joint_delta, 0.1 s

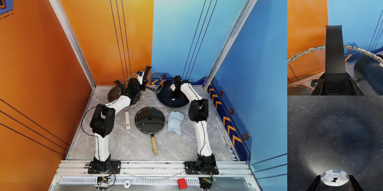R joints 10 146 135 -64 -2 -2, 540 -209 63, 25 7 -96, 19 -98 -2, 38. L joints -24 115 86 20 0 0, 556 59 261, 90 -39 -16, -40 -92 0, 37. Camera -145 43 885, 66 2 -75, 1 -100 -1

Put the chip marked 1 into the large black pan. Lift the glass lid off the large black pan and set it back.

R498522465567511512494 L501477491515501497463
